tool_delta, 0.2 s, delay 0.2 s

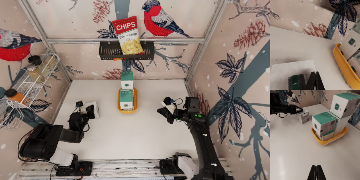R 145 629 370, -79 43 44, 49 0 87, 0. L -304 752 478, 18 20 96, 94 -31 -11, 0. Camera 874, 0 76 64, 100 0 0

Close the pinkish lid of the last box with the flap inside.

R500500500500500500500 L495495496509479498541
